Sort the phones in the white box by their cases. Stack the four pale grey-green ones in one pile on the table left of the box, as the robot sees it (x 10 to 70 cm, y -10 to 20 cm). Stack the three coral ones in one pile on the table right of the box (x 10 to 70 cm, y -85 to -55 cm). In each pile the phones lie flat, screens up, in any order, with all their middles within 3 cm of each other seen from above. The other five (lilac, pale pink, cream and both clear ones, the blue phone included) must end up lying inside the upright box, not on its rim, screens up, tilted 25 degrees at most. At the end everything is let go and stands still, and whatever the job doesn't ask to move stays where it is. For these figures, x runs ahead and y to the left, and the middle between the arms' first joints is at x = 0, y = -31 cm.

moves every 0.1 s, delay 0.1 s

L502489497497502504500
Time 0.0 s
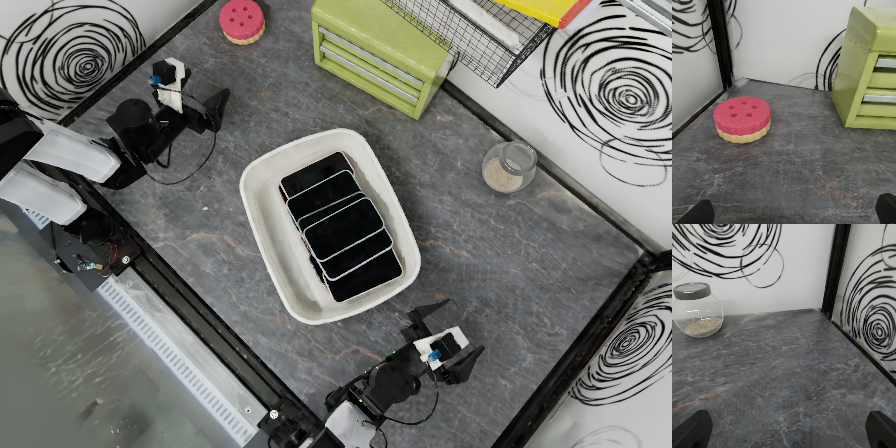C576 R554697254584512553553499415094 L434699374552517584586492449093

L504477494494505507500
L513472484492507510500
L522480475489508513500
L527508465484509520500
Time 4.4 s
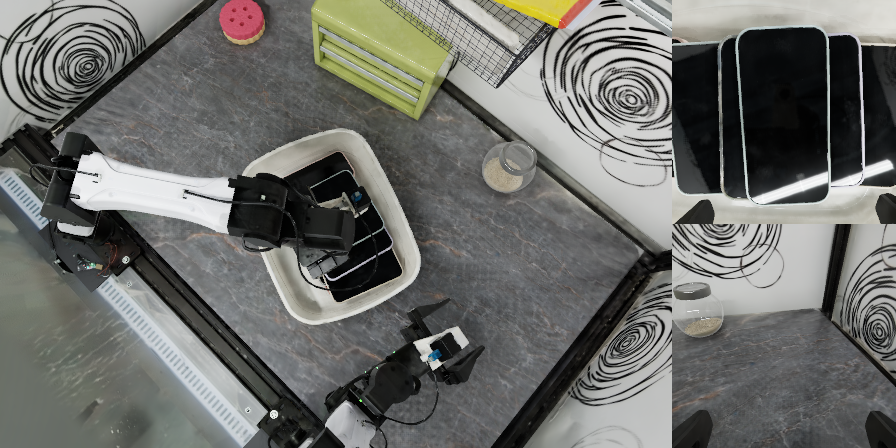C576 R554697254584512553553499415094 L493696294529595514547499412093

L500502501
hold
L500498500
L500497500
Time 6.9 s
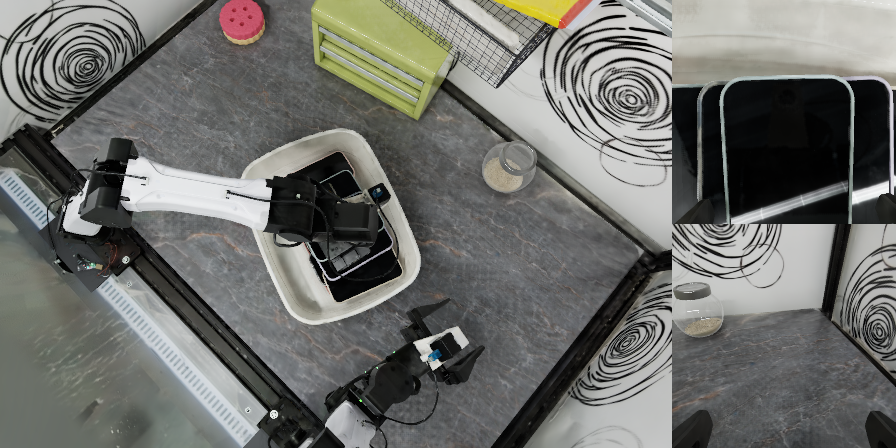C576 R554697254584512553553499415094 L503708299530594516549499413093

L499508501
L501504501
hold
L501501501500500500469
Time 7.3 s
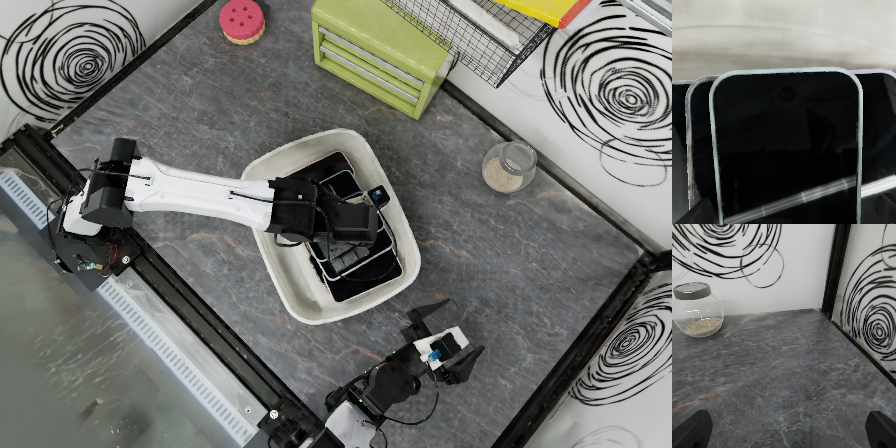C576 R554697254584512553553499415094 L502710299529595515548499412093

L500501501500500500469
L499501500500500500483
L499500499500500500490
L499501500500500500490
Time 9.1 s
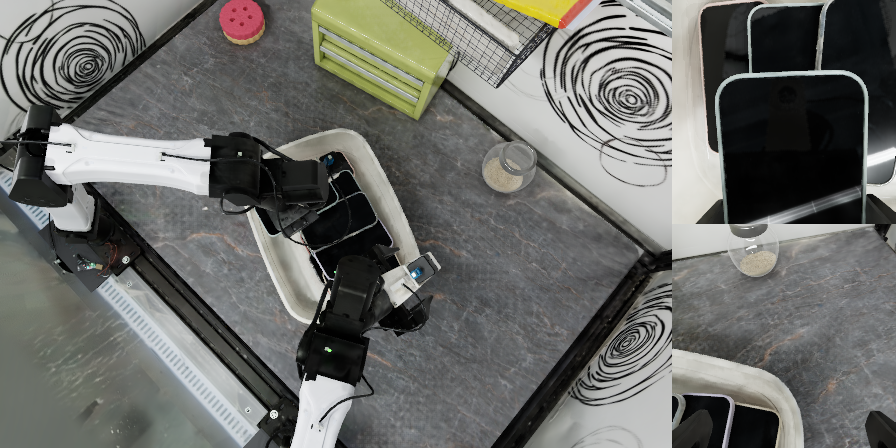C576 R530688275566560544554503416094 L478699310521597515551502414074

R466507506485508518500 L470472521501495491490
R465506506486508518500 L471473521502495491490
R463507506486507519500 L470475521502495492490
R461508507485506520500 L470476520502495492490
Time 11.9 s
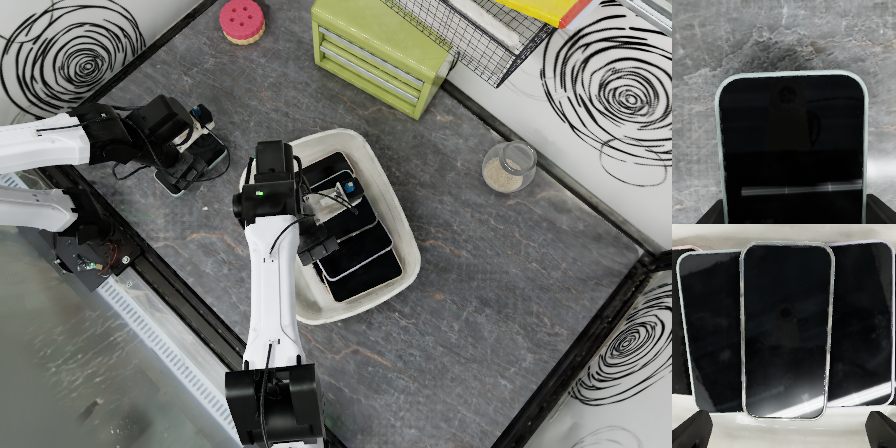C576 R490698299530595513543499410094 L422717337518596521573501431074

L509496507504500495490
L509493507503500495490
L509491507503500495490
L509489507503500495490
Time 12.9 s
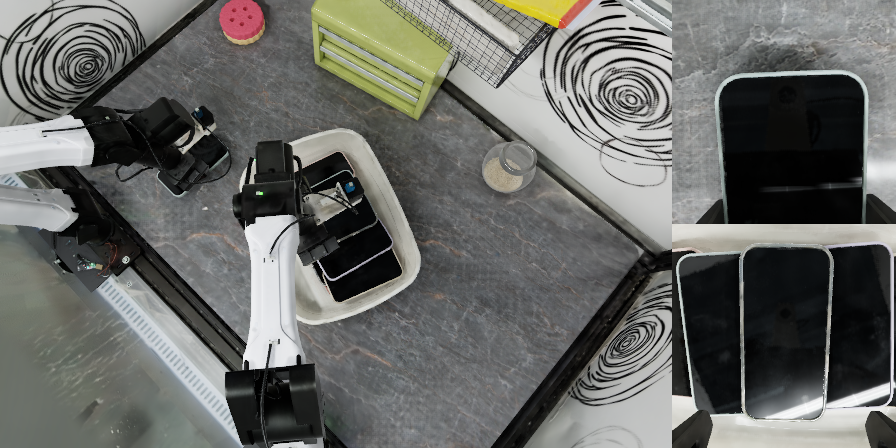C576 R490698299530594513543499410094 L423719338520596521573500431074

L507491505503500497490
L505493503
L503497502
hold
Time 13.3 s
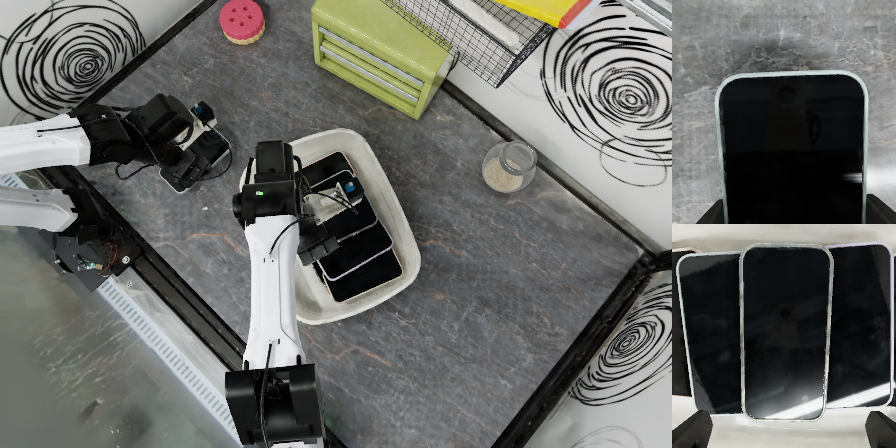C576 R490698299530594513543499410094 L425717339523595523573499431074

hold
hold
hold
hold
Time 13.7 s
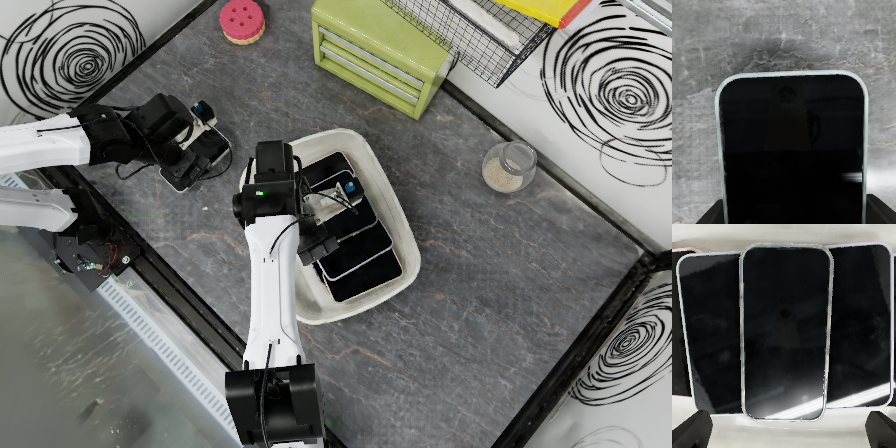C576 R490698299530594513543499410094 L425716339523594524573500431074

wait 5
R508504505 L502504502
R516509509 L504507504
R524515514 L505511504
R530519516500500500500 L505512503
R523521515 L503513502
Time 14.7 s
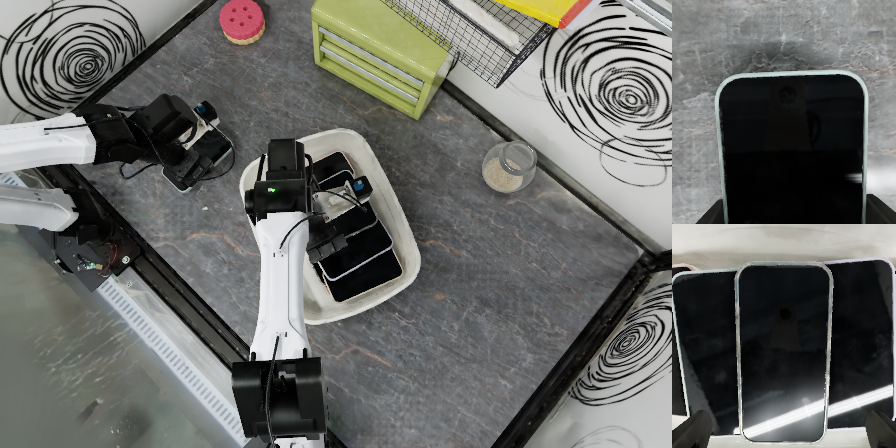C576 R495701301531594513541499409094 L426718340522595524573500431074

R514521513 L501515500
R505519509 L498518498
R500518507 L496520497
R498515506 L496518497
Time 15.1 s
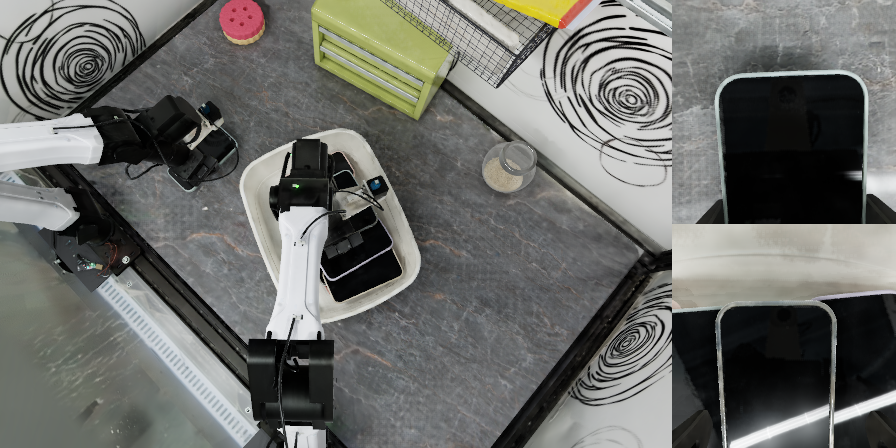C576 R501708303532594512541498409094 L427721341523594525573500431074

R497513506 L497516498
R498510505 L497513498
R498507504 L496512497
R498504503 L495510497
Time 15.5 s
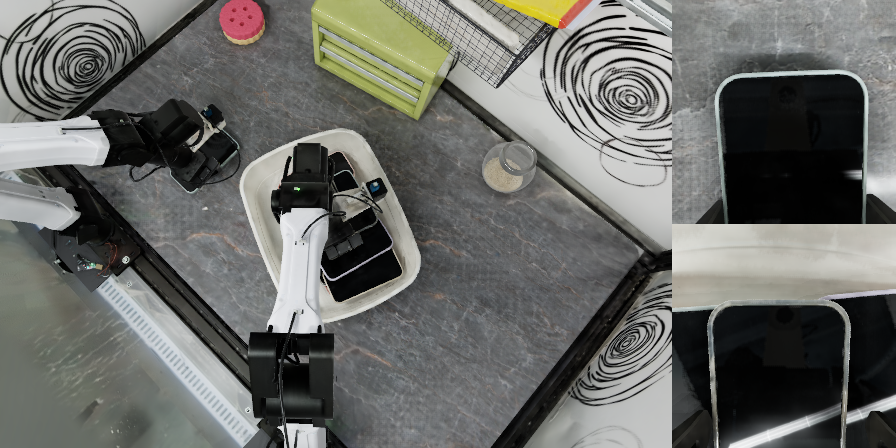C576 R501711303532594513541498409094 L428723341524594525573500431074

R497503503 L494510496
R498503502 L494509496
R498503502 L494509496
R498503501 L494509496498501502490
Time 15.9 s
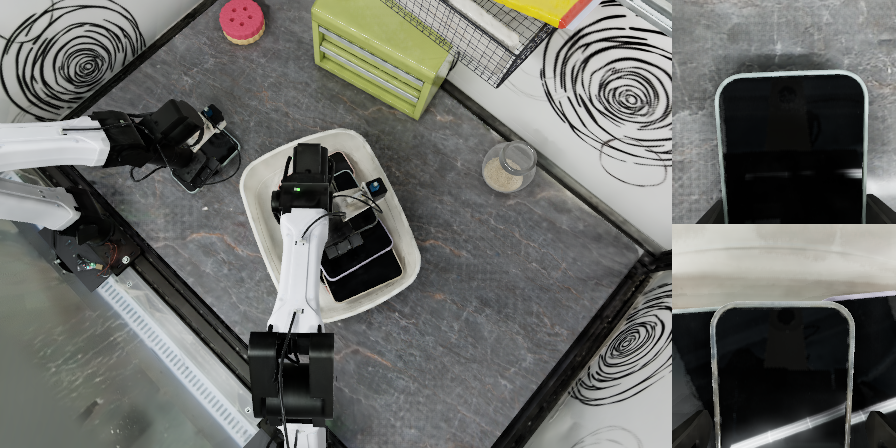C576 R501711304532594513541499409094 L428723341524594525573500431074

R497503501 L493509496498501502490
R497502501 L494508496
R498501500 L496505497
R499500500500500501468 L498503498499500501522
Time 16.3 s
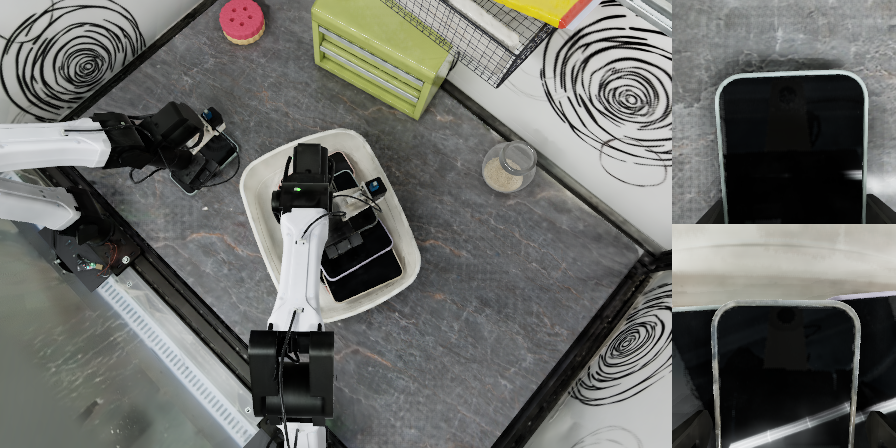C576 R501712304531594513542499409094 L427725341523594525573500431074

R499500500500500501468 L498503498499500501522
R499500500500500500483 L498502498499500501515
R500500499499500500487 L497502498
R500500499499501500487 L497502498
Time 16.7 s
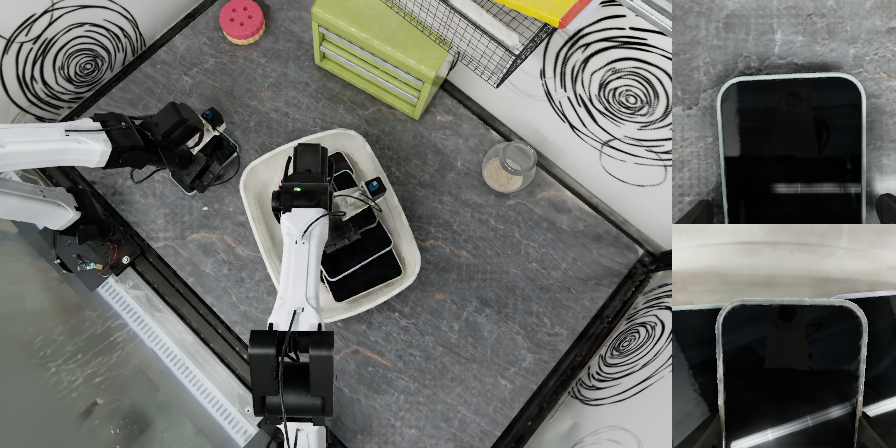C576 R501712304531594514542500409075 L427725341524594525572500431093

R500500499499501500487 L497502498
R500487499 L498489498
R500474499 L498476498
R502461495 L498462498
R504451493 L502450500
R508451484 L505447499500502499500
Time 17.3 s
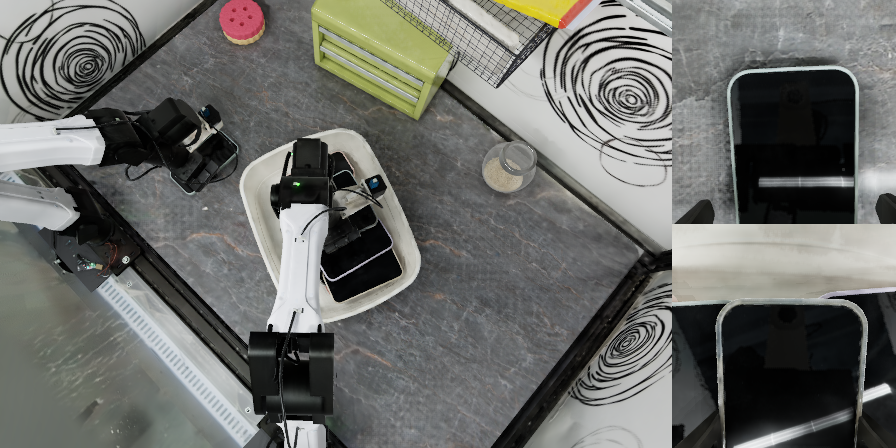C576 R501708304530595510542497409075 L427720341523594524572500431093

R510451474504500499490 L503451494499504501500
R515453465505500499490 L507456489498505502500
R517458460505499499490 L512459485498506502500
R517468458504496499490 L521464480498507502500
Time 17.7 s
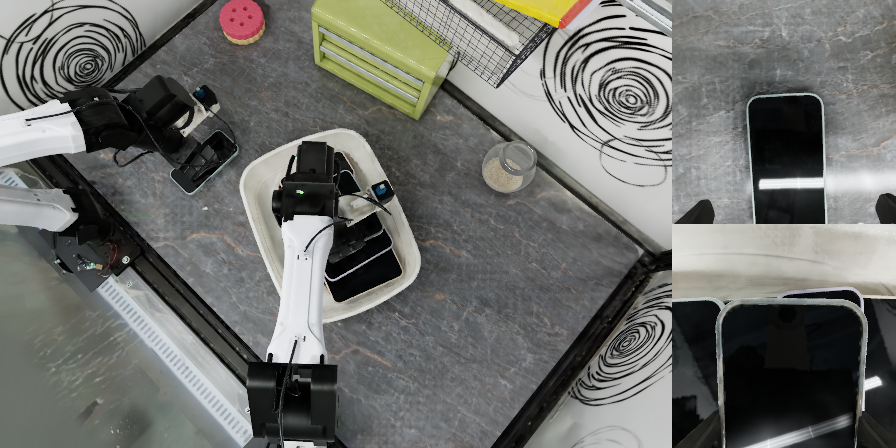C576 R503699296529595510542496409075 L430705341525594525571500429093

R516475460504493498490 L527470479498506502500
R515480461505491498490 L530480477498505502500
R515480465506491498490 L532485478499504502500
R516481467507490498490 L534489480500503501500
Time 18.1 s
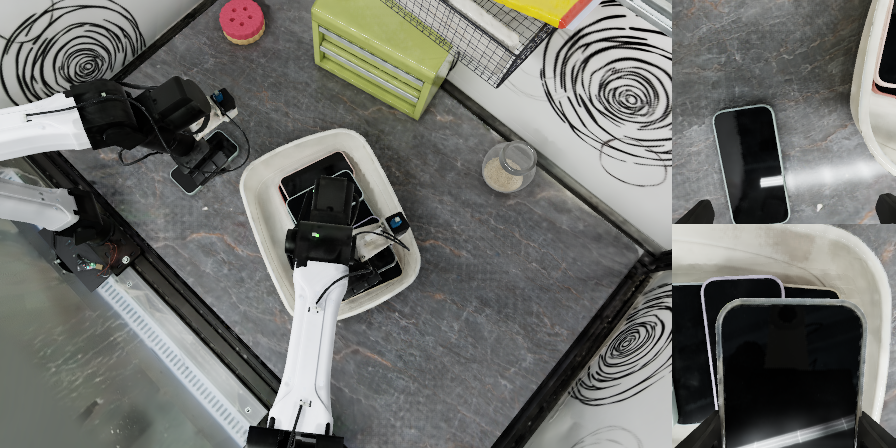C576 R508696280528596508546494411075 L440697334526594520563499422093

R517483469508490498490 L536491482501502500500
R516485468508489498490 L538492483501502499500
R516486468507489498490 L539491482501502499500
R515486469507488498490 L541490482502502498500
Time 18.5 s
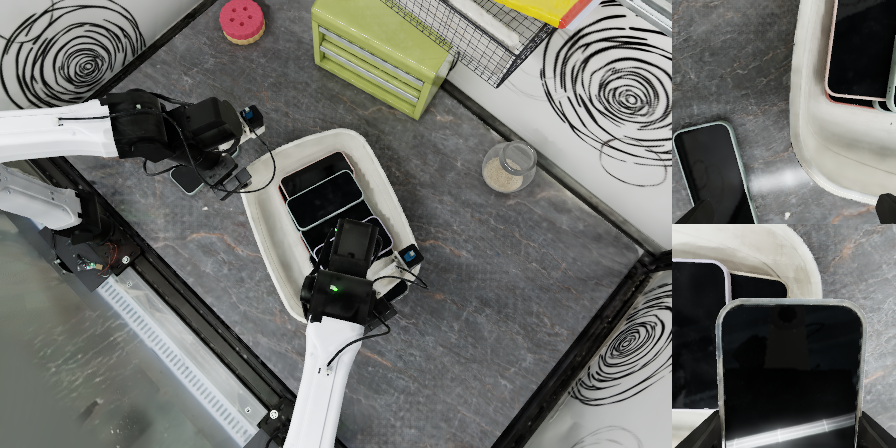C576 R513694266526596511552495415075 L451697327525595517557500418093

R515487469507488498490 L541490482502503498500
R515488469507488498490 L540491482502503498500
R515489468507487497490 L541492483501503498500
R515491469506487497490 L540492482501503499500
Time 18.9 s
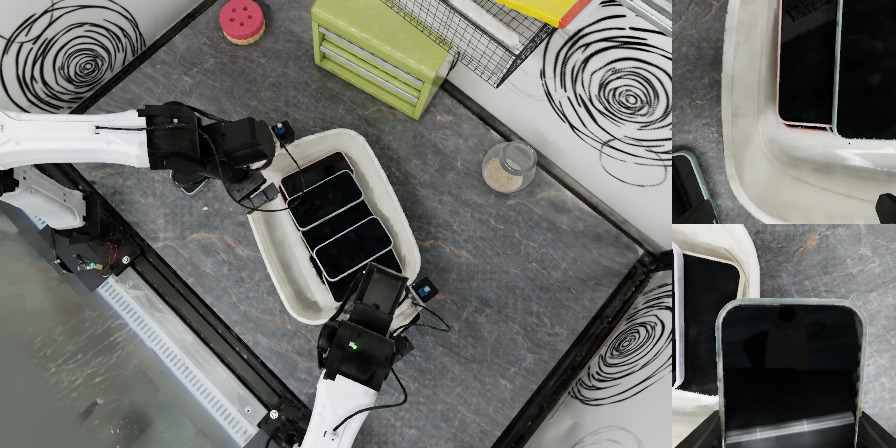C576 R517693254524596514557497418075 L462697322526595516553500415093

R514494468505486497490 L540493481501503499500
R512504473505486497490 L539496480
R509514477505485497490 L537500480
R506525489505486497490 L527509485
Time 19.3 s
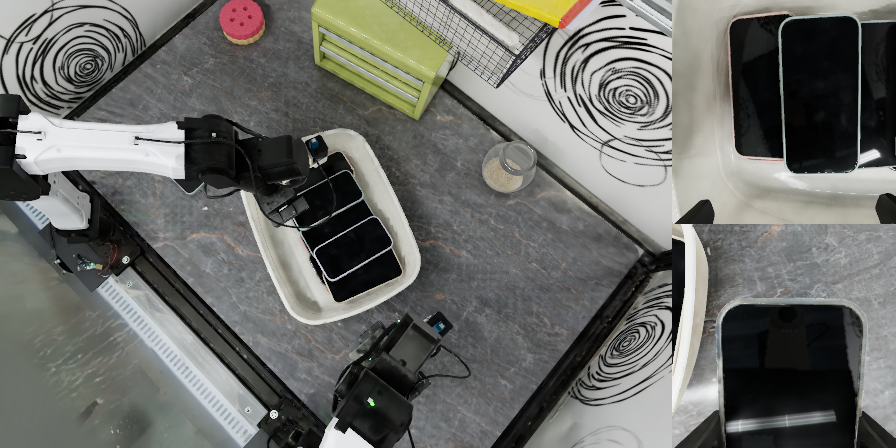C576 R522695239522596516563498423075 L478697315528595514548499412094

R506527501506487496490 L518515490502497500500
R507516511508490494490 L509511496502497500500
R509511515509493493490 L507503499502497498500
R511508516510496492490 L505499499502498498500
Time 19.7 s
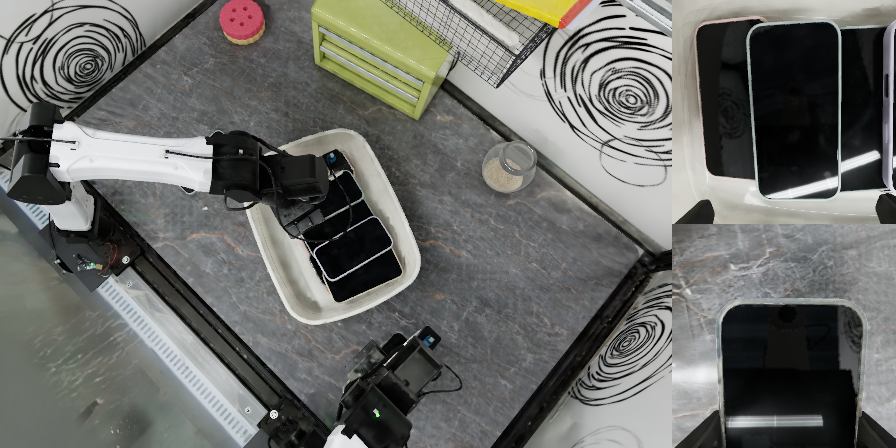C576 R521707234517597516571499429075 L482702312526595515548500412094

R511510514509498493490 L504498499
R510508513508498494490 L503498499
R511505513508499494490 L503498499
R511502513508499494490 L502498499
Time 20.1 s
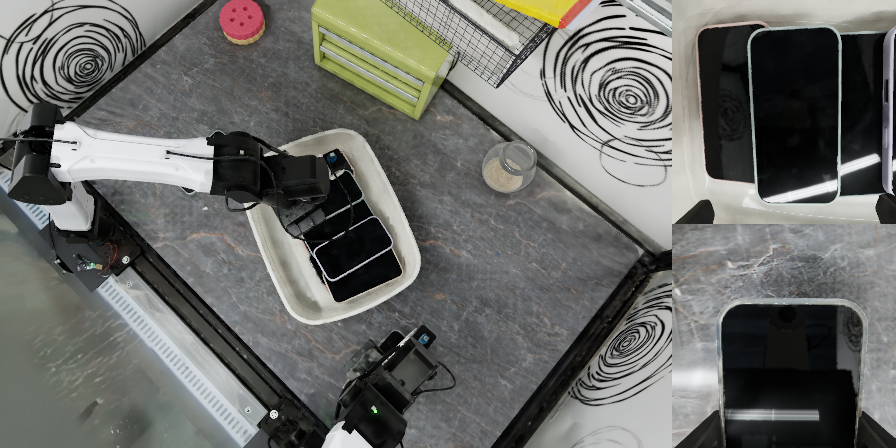C576 R521713235518597518572499431075 L483702312527595516549500413094

R510502512507500494490 L502499499
R509501511507500495490 L502499500
R509501511507500495490 L502499500
R509501511506500495490
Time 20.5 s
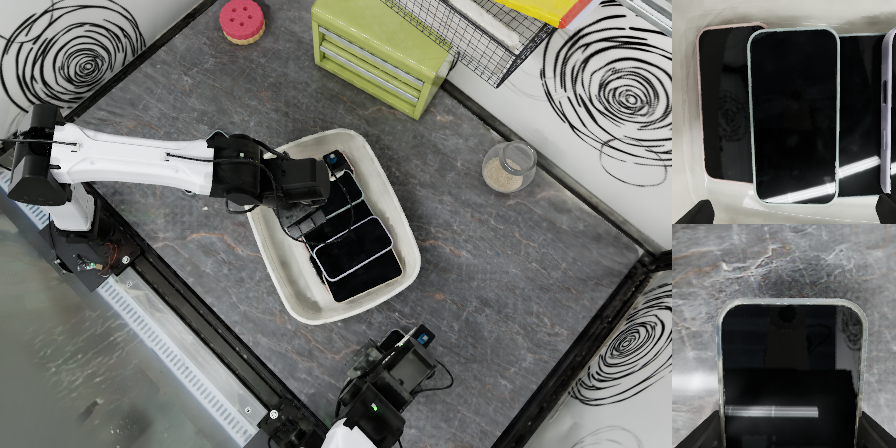C576 R521716235519596519572499431075 L483702312528595517550501413094

R508500511506500495490
R508497511506500495490
R509494510506500495490 L502498500
R509492510506500495490 L502498500
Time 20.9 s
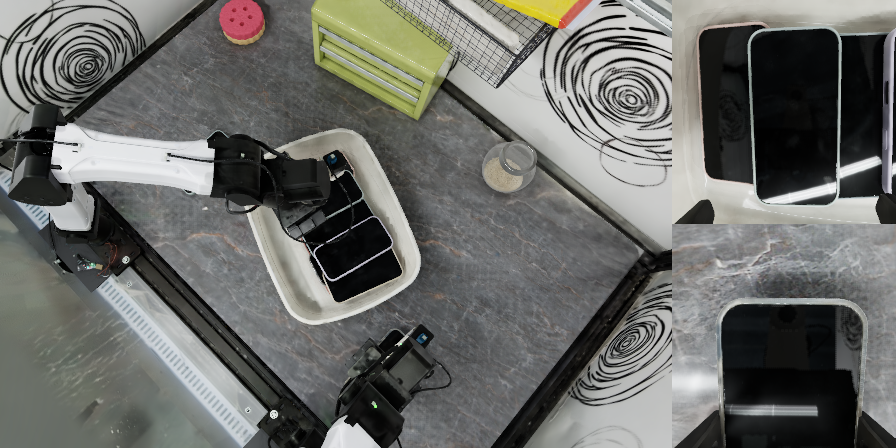C576 R521718235519596519572499431075 L483702312527595517550501413094

R508492509506500495490 L501498500
R507492509506500496490
R507492509506500496490
R506493508505500496490
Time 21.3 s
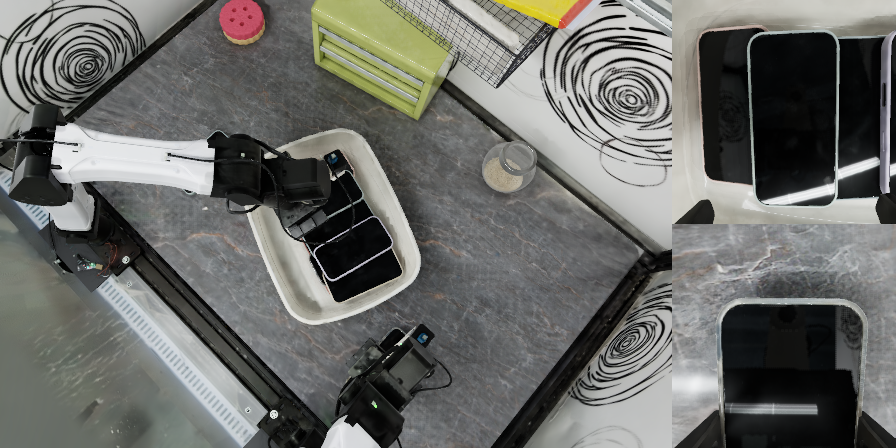C576 R522718236520596520572499431075 L484702312528595517550501413094

R505494507504500497490
R503496504503500498490
R501498502
hold
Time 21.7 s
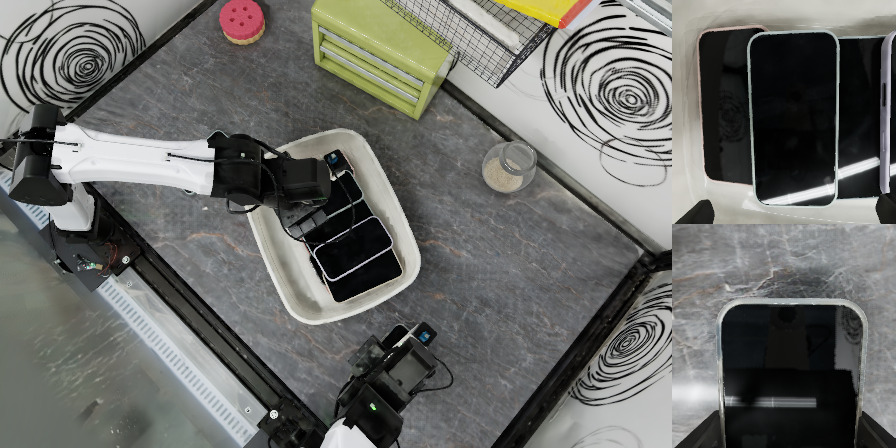C576 R523717237523595524572500431075 L484702312528595517550501413094

hold
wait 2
R503502503 L507504504498500499500
R506503506500499500490 L514509508497500498500
R506507507 L523517510495501498500
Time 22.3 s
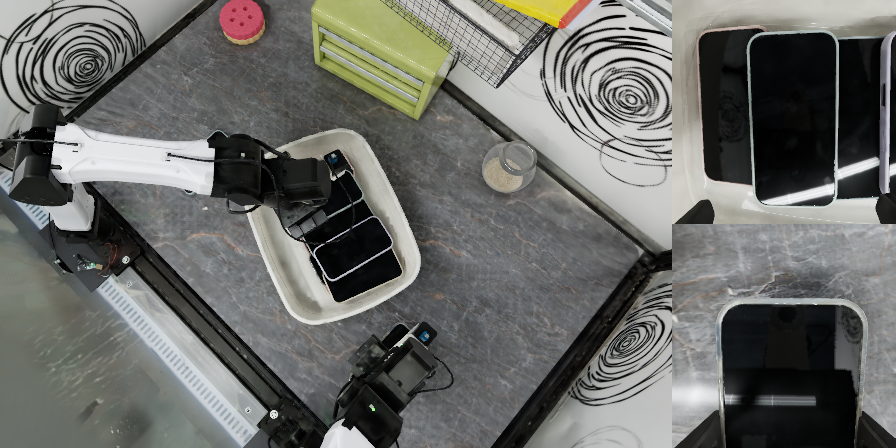C576 R524717238523594524573500431075 L484702312528595517550500413094

R506508507 L527523514495501497500
R505509505 L523525512495501498500
R504511503 L517523507496502498500
R502513501 L512518502498502497500
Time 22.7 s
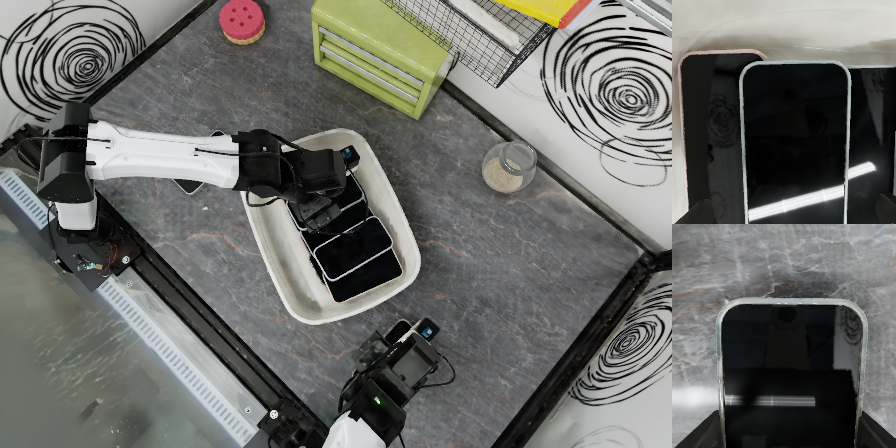C576 R525719239523594525573500431075 L490709316528595513551497414094

R501513501 L509515500498502497500
R502511501 L505515500
R502510501 L500520499
R502507502 L497521500
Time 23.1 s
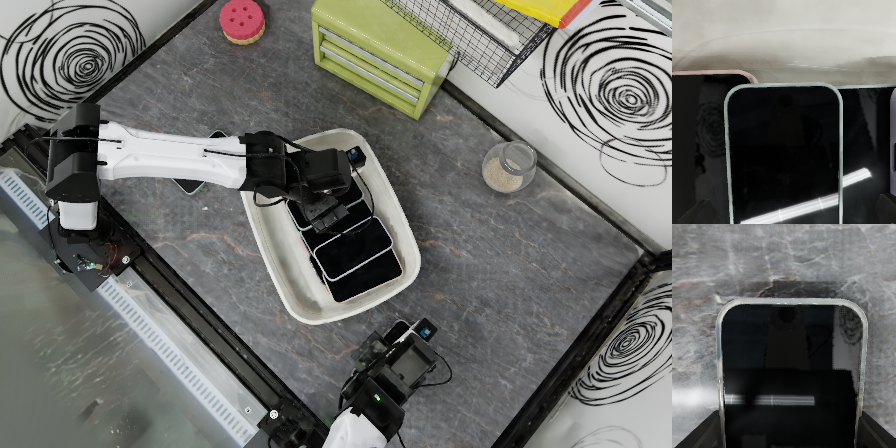C576 R525723239523594524573500431075 L494711316533594512549494413094

R501506501 L496519500
R501504501 L496515500
R501503500 L496513500
R500503500 L495512500
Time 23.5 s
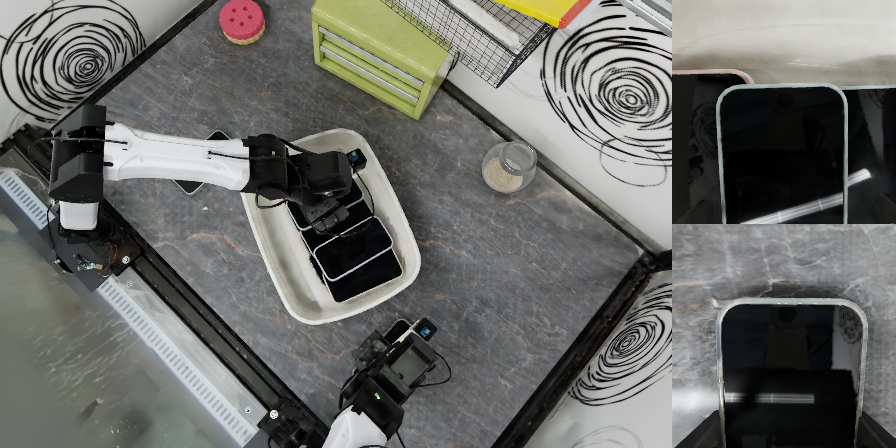C576 R525724240523594525573500431075 L494713316533594512549494413094

R500503499 L494512500
R499503499 L495511500
R499502499 L497507501
L499503501
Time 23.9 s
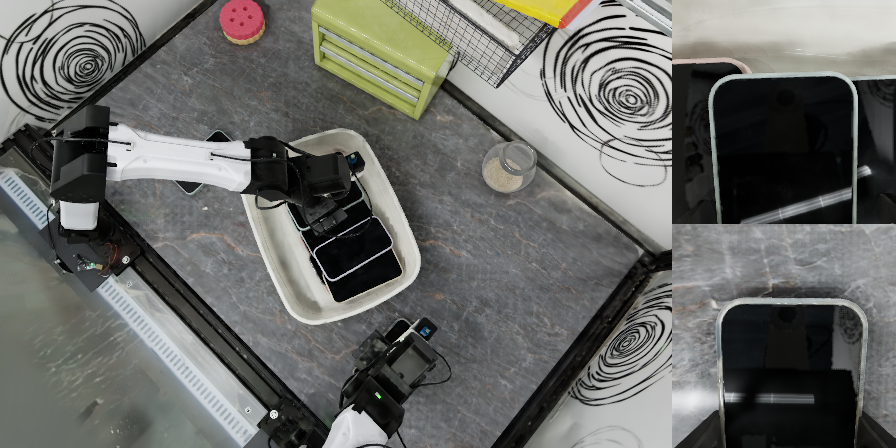C576 R525724240523594525573500431075 L493716315531594511549494413094

hold
R500501500499499500519 L500500501500500500469
R500500500499499500519 L500500501500500500469
R500500499499500500514 L500500500500500500483
